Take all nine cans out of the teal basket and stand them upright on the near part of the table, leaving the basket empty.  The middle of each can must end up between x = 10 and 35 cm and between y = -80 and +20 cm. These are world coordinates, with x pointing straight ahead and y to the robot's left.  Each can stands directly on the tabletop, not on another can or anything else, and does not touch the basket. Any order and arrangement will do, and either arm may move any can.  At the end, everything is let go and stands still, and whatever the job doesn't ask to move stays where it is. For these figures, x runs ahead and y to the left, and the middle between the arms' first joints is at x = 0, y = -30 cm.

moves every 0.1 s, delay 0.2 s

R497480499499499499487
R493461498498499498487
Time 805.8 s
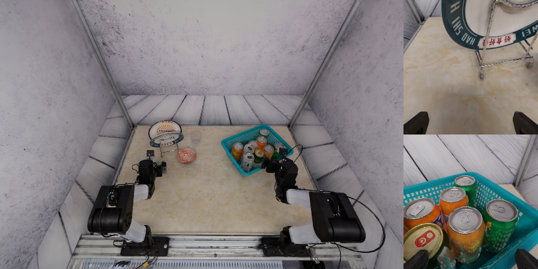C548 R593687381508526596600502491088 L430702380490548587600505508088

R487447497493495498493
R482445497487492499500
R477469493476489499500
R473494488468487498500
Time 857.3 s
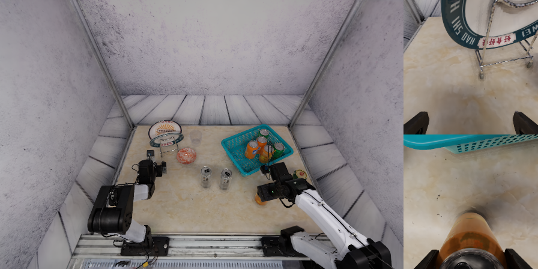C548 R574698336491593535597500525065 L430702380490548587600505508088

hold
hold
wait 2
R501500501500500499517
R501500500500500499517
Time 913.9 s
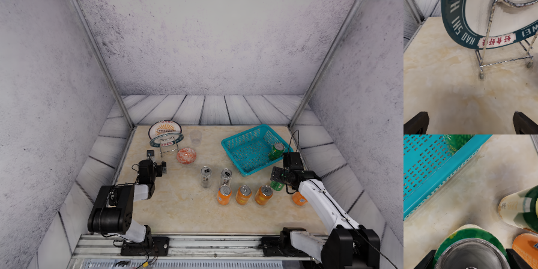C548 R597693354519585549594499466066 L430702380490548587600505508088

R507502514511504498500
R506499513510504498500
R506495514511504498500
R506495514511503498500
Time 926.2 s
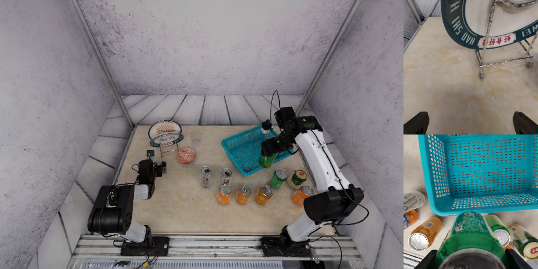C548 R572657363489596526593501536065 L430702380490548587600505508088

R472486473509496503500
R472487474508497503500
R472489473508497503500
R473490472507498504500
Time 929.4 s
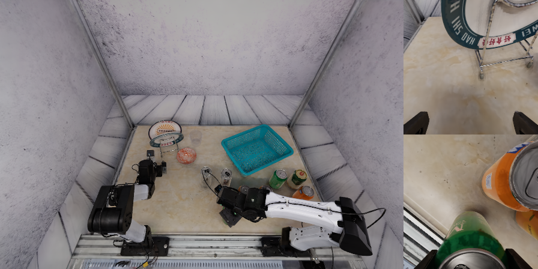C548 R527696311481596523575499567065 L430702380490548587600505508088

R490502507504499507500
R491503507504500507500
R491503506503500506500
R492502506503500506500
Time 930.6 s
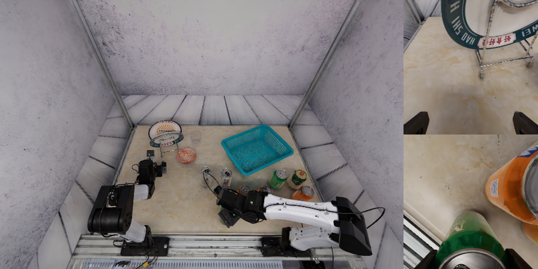C548 R525699313477594525575501567065 L430702380490548587600505508088

hold
hold
hold
R500499501500500500517
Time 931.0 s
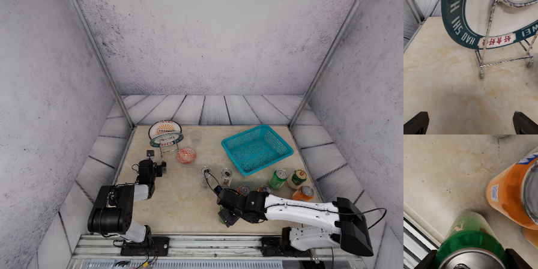C548 R525699313475593526574502567065 L430702380490548587600505508088

R500499500500500500517
R501500500500500499511
R502501499
R502501499
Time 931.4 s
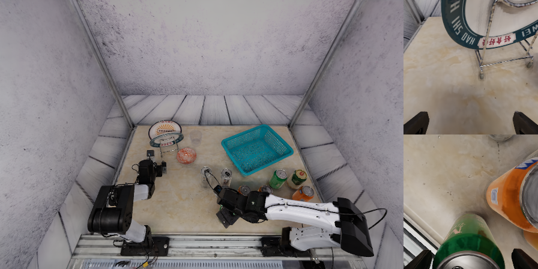C548 R524698314473593526574502567081 L430702380490548587600505508088

R502501499
R503482497
R504463496
R506443496502500502500
R511434495505500505500
R529446487505500503500
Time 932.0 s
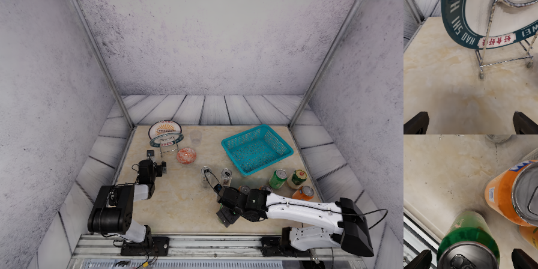C548 R523690314473592527574503567081 L430702380490548587600505508088

R542460480504501501500
R536480484502502497500
R523493491501502496500
R511501498500503496500
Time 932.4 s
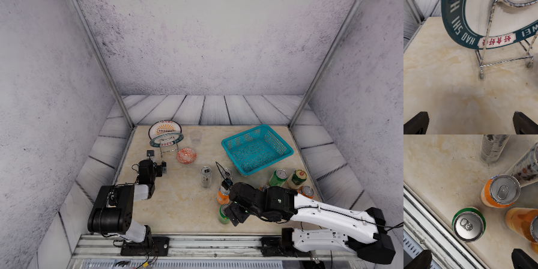C548 R531673309465588532572504569081 L430702380490548587600505508088

R504502500500502497500
R502501500
hold
hold
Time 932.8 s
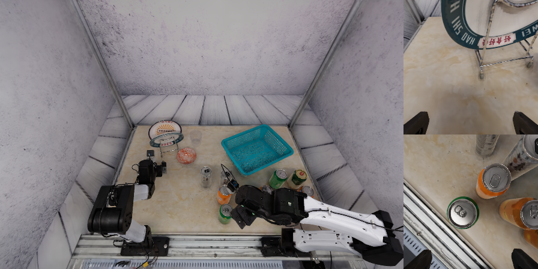C548 R534673309468589532573502568081 L430702380490548587600505508088

hold
R499498501
R499498501
R499498501
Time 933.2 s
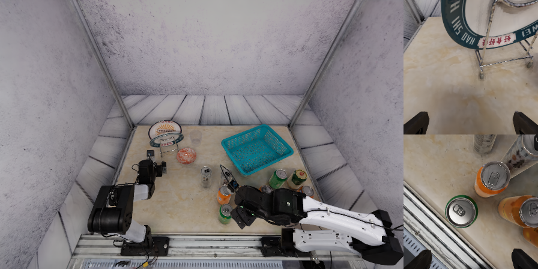C548 R534674309469589533574501567081 L430702380490548587600505508088

hold
hold
hold
hold
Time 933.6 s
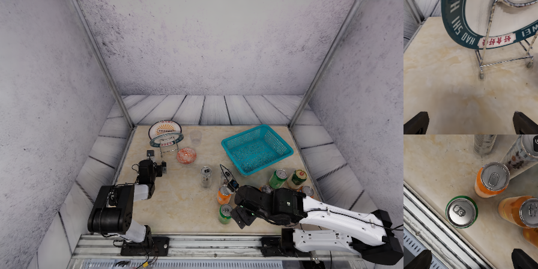C548 R534674309469589533574501567081 L430702380490548587600505508088

hold
hold
hold
hold
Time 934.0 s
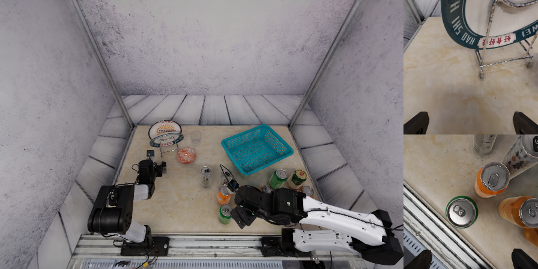C548 R534673309469589533574501567081 L430702380490548587600505508088

hold
hold
hold
hold
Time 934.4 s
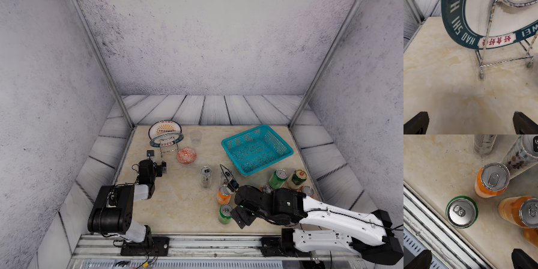C548 R534673309469589533574501567081 L430702380490548587600505508088

hold
hold
hold
hold
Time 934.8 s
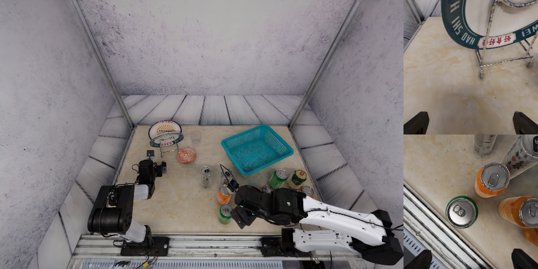C548 R534673309469589533574501567081 L430702380490548587600505508088

done
